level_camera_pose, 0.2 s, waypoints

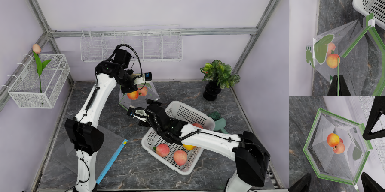R 0 659 475, -38 41 83, 35 -77 53, 85. L -48 606 569, 36 83 42, 12 41 -91, 1. Camera 872, 0 77 64, 100 0 0
R500665369462541583535423553085 L488652392536583542512541409001

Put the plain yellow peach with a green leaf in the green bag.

R519666360476565572533436570086 L488650393536582545512544411000
